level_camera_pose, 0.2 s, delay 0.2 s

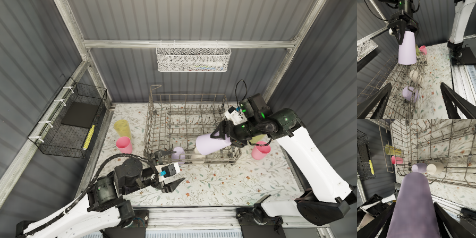R 162 547 344, -60 78 19, 79 61 -1, 70. L -6 564 239, 86 27 44, 31 41 -85, 94. Camera 884, 0 77 63, 100 0 0
R540637336440578519579561499070 L498641310586527544531541415094

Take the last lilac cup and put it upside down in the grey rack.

R553656349487599509599513500029 L497643309584530544530541414094
